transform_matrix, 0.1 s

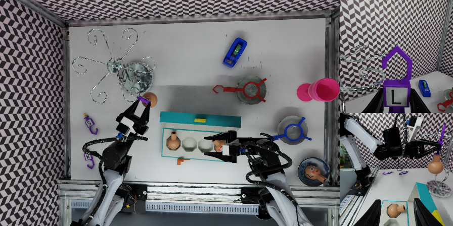R 249 -49 255, -1 100 0, 100 1 -2, 45. L 393 159 294, 86 -48 17, -48 -87 0, 31. Camera 377 -4 1071, -2 10 -99, -1 -100 -10
right matrix: 0.021 1.000 -0.006 0.249 0.003 0.006 1.000 -0.049 1.000 -0.021 -0.003 0.255; gripper: 0.045
left matrix: -0.151 -0.485 0.861 0.393 0.087 -0.875 -0.477 0.159 0.985 0.003 0.175 0.294; gripper: 0.031

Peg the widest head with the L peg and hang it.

left matrix: -0.156 -0.494 0.856 0.397 0.088 -0.870 -0.486 0.166 0.984 0.000 0.179 0.293; gripper: 0.000
